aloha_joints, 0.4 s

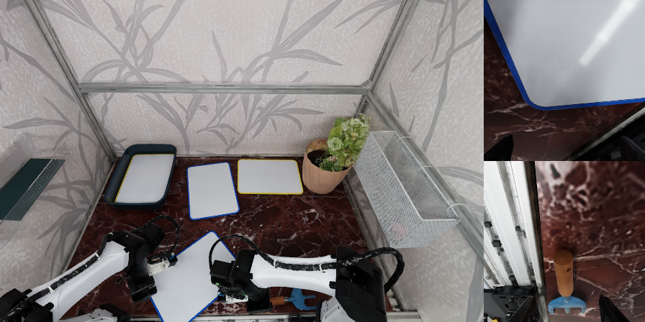R joints 72 90 58 -72 6 -21, 79 -118 72, 2 -26 -96, 100 5 1, 54. L joints -24 68 38 -67 -5 34, 125 262 53, -9 14 -99, -86 -51 0, 84. Camera -121 -34 888, 69 -3 -73, -2 -100 2
[-0.428, 1.187, 0.660, -1.177, -0.086, 0.588, 0.92, 1.256, 1.571, 1.015, -1.261, 0.100, -0.358, 0.59]

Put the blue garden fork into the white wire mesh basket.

[-0.534, 1.170, 0.587, -1.166, -0.079, 0.375, 0.92, 1.256, 1.571, 1.015, -1.261, 0.100, -0.358, 0.60]
